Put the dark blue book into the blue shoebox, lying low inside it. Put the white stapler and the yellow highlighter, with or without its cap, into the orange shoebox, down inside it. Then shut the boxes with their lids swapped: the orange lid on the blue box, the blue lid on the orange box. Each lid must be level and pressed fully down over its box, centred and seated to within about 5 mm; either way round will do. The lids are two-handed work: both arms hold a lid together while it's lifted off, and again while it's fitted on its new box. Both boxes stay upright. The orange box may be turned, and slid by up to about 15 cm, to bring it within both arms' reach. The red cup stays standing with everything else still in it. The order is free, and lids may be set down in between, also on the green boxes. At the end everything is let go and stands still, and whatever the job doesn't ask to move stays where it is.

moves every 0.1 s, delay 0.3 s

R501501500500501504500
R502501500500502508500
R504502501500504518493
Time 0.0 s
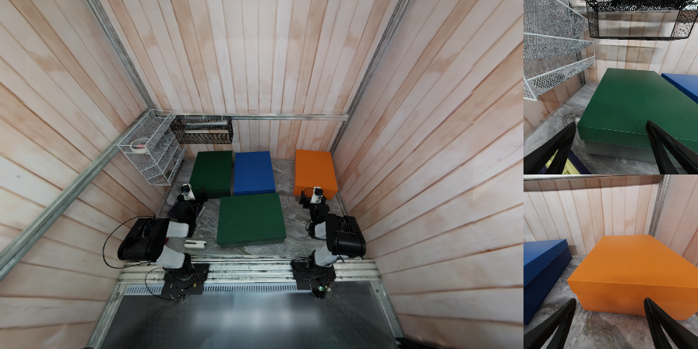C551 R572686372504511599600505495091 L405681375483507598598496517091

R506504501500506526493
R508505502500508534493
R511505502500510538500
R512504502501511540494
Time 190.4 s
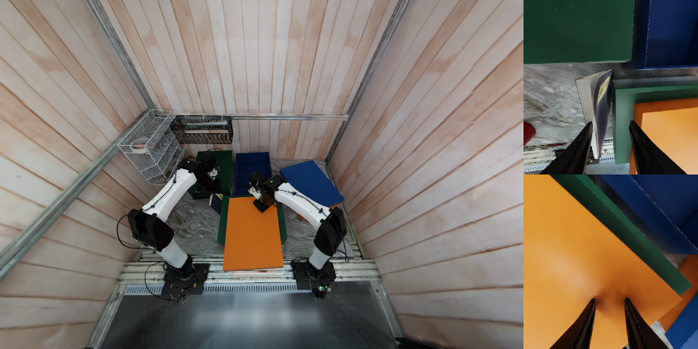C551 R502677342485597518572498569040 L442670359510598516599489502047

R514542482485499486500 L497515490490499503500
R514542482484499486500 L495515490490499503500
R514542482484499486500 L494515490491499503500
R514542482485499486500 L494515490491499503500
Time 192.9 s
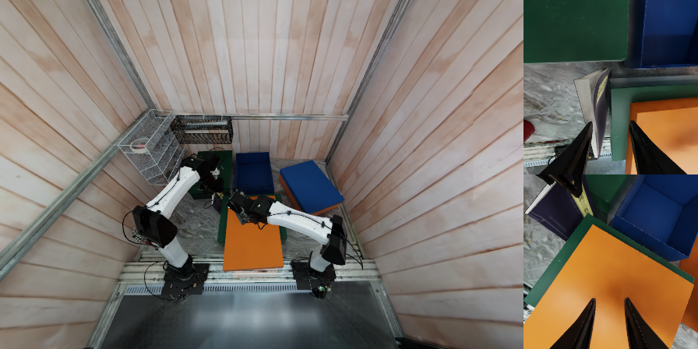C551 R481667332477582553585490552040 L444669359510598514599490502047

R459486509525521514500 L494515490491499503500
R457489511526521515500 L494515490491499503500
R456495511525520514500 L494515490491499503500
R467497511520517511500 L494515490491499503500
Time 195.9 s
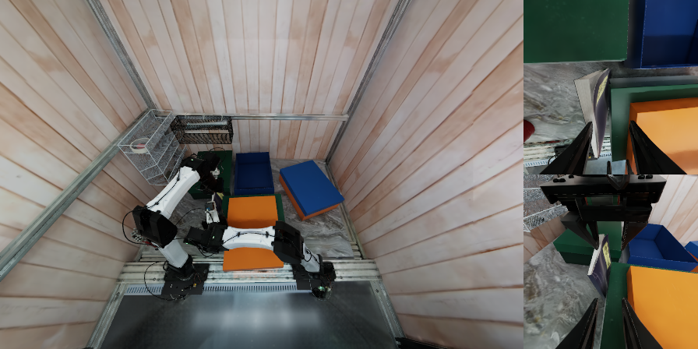C551 R447674336487538592598492517031 L444669359510598514599490502047

R485497513500494506500 L494515490491499503500
R488501512500495504500 L494515490491499503500
R491504511499496503500 L494515490491499503500
R492507510499497502500 L494515490491499503500
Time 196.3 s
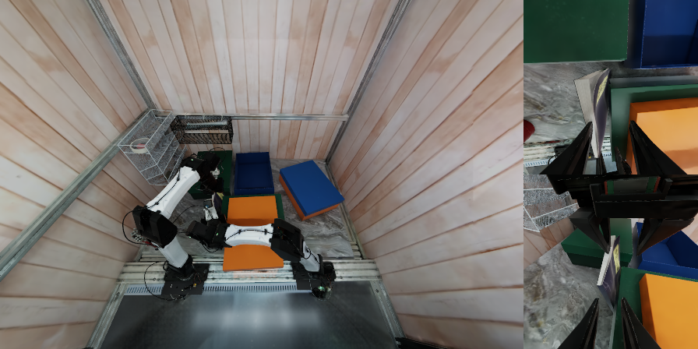C551 R443674340480536591597496523030 L444669359510598514599490502047

R492508510499497501500 L494515490491499503500
R493506508499497502500 L494515490491499503500
R493504508499497502500 L494515490491499503500
R493502509499497503500 L494515490491499503500
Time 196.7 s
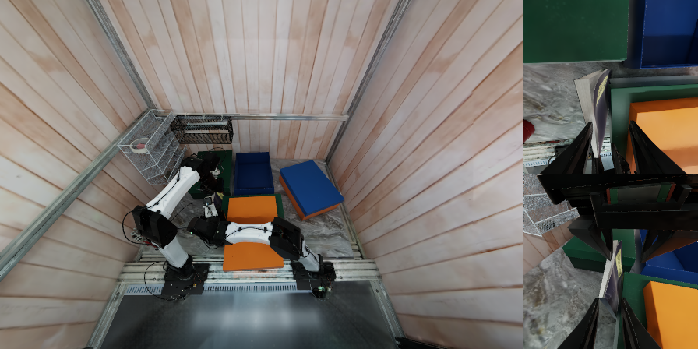C551 R442674343480536591597496523030 L444669359510598514599490502047

R493502508499497503500 L494515490491499503500
R493502506499498503500 L494515490491499503500
R494501504499498502500 L494515490491499503500
R494500502499497503500 L494515490491499503500
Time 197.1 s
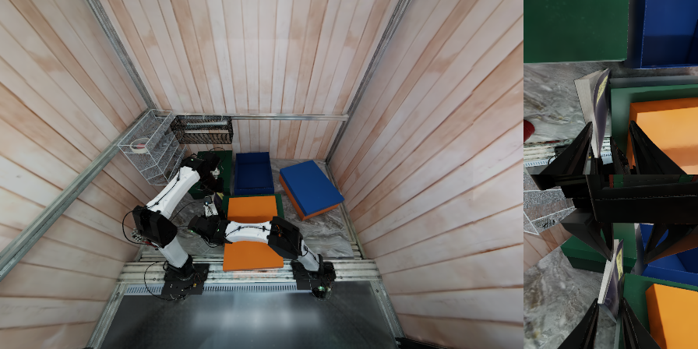C551 R441675345479536591597496524030 L444669359510598514599490502047

R494498502499497503500 L494515490491499503500
R494497502499497503500 L494515490491499503500
R496498502499498503500 L494515490491499503500
R497498502 L494515490491499503500
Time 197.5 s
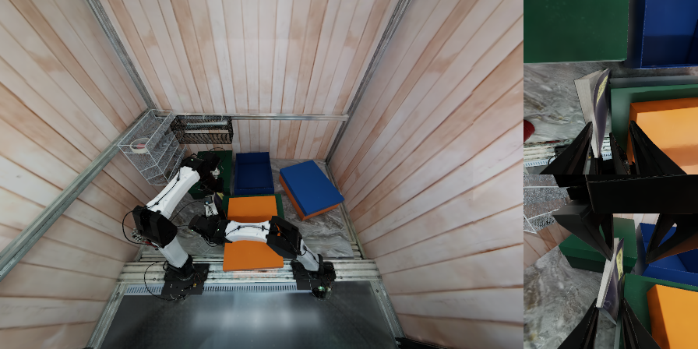C551 R441677345479536591597496524030 L444669359510598514599490502047

R499498501 L494515490491499503500
L494515490491499503500
L494515490491499503500
L494515490491499503500
